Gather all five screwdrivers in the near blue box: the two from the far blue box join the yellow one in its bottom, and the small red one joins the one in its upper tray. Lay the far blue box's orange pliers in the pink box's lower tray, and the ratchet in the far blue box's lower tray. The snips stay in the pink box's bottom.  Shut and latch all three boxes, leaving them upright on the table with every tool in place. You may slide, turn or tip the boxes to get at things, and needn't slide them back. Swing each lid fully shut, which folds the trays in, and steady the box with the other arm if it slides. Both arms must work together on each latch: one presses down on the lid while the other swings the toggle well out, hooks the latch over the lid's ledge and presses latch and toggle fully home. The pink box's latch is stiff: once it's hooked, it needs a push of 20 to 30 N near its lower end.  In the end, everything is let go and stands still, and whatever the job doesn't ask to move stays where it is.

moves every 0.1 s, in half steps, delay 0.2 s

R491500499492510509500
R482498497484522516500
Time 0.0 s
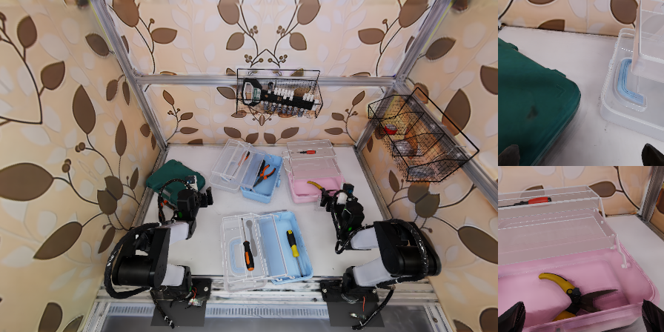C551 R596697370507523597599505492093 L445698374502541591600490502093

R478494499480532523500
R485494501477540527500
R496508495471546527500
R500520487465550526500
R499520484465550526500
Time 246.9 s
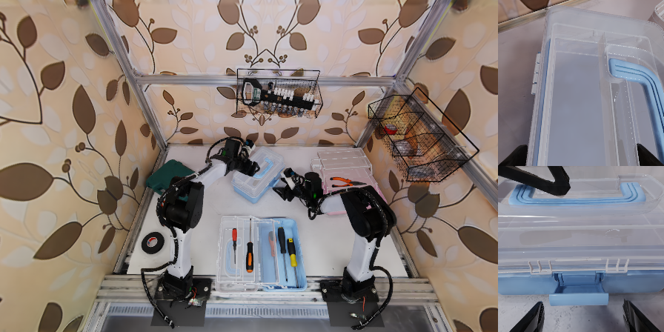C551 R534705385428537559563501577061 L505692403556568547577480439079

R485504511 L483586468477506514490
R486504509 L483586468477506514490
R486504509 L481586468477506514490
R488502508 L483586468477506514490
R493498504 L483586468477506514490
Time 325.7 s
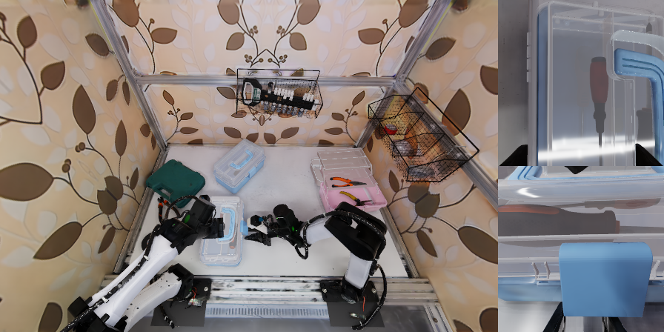C551 R496709325407538499501503600025 L467691326520587545598479497077

R473454494509490516500 L563502469485526467490
R473454494509490516500 L563502469485526467490
R473456494511490515500 L570500469484528465490
R473454494511490515500 L574496469486528463490
R473454494511490515500 L580494469487530460490
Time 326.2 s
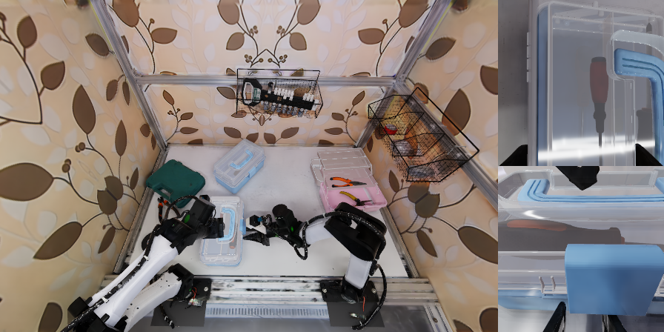C551 R495707325407536498499503600025 L467691326520587545598479497077

R473456494511490515500 L585490470486532458490
R473456494511490515500 L585490470486532458490
R473456496511490515500 L585490470486532458490
R476456497511492515500 L585490470486532458490
R476454497511492515500 L585490470486532458490
R476456497511492515500 L585490470486532458490
R476454497511492515500 L585490470486532458490
R476456497511492515500 L585490470486532458490
R476454497511492515500 L585490470486532458490
R476454497511492515500 L585490470486532458490
R476454497511492515500 L585490470486532458490
R476454497511492515500 L585490470486532458490
R485468499508496512500 L573498467486528463490
R493480498507502508500 L563504467484526470490
R502490499506506504500 L551512464481522475490
R511502503504510501500 L541518463481518481490
R527504506503508501500 L529526461479516488490
R542506511502506499500 L520532460477512493490
R552500517499506498500 L510538459476510497490
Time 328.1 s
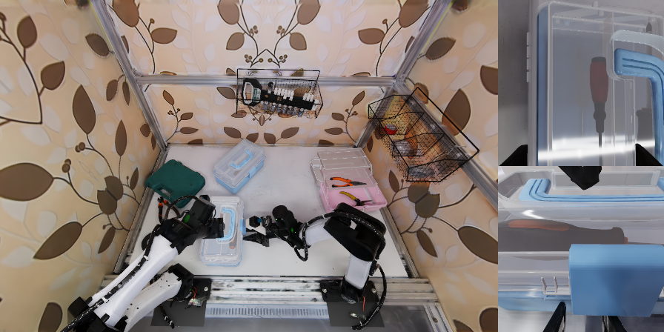C551 R495707324406535499500502600025 L467691326520587545598479497077

R552490518 L503542459475508502490
R544488513 L499544458476506504490
R539494502 L496546457475504506490
R535506497495500491500 L492548458475504506490
R535510497494500489500 L488550458473502509490
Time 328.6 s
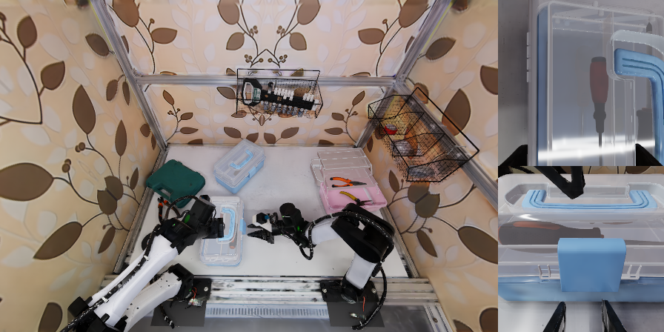C551 R500704327405532502502500600025 L467691326519587545598480497077

R534508499495502491500 L486552456473502509490
R534508499495502491500 L483554455472502511490
R534508499495502491500 L479556454472500511490
R531512498495502491500 L479556454473500513490
R527518498492502490500 L480556454472502511490
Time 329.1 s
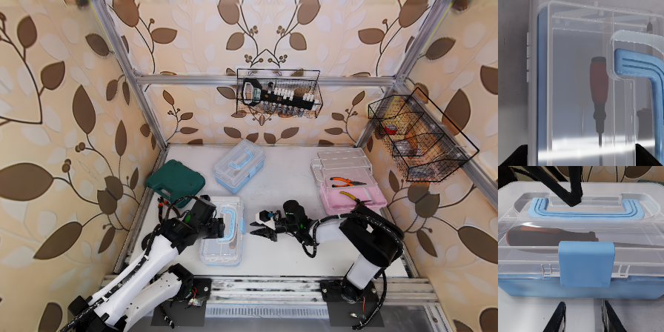C551 R503701328405532502501499600025 L467691326519587545598480497077

R523522494492502490500 L480556454472502511490
R522522495493502492500 L480556454472502511490
R520518498496502493500 L480556454472502511490
R520518498496504493500 L480556454472502511490
R516514497496502493500 L480556454472502511490
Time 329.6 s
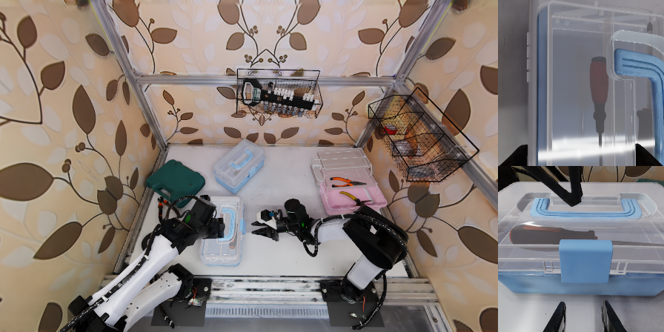C551 R504700328405533501501500600025 L467691326519587545598480497077

R509510497 L480556454472502511490
R504506501 L480556454472502511490
R503504501 L480556454472502511490
L480556454472502511490
L480556454472502511490
